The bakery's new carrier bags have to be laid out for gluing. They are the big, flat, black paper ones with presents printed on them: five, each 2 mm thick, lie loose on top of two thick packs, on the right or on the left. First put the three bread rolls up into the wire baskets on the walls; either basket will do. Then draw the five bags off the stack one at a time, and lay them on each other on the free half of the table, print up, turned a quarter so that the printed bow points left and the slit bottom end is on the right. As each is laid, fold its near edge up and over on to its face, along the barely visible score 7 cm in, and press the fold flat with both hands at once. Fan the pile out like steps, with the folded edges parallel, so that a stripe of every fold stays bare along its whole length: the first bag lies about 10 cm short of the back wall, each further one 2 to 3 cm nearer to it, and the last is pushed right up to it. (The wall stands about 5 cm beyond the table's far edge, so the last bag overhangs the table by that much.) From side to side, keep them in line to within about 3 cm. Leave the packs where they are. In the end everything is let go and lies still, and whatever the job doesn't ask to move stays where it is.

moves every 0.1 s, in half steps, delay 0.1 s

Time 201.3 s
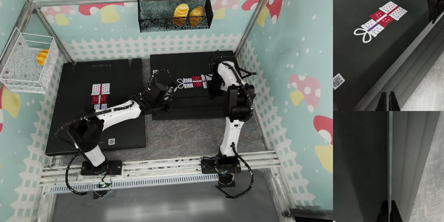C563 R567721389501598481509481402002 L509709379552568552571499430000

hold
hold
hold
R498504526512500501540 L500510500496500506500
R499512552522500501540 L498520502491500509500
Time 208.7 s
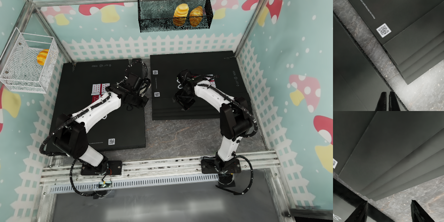C563 R519721377472596507572526436055 L471709377526588539584499446000

R434456464513468517500 L415448477512482495500
R446454471511474515500 L435448484512486495500
R446454471513472517500 L439446484514488495500
R444454470513472517500 L437450480514488497500
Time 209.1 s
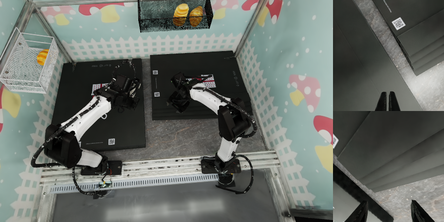C563 R510721373468594506579530446055 L460706375523588542589499454000

R434454464515468519500 L420452473512486497500
R444452470513472517500 L441452478512490497500
R444452470513472519500 L443454478512492495500
R442452470513470519500 L440458474510492497500
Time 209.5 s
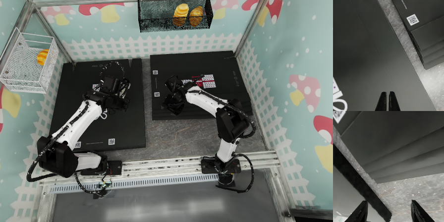C563 R502720369463593504584535458055 L449703372519587545592500461000

R434454466513468519500 L422458469510490497500
R446456471511472517500 L443458476512494497500
R442458470511472517500 L447460475512496497500
R440458472511470519500 L444464470510496497500
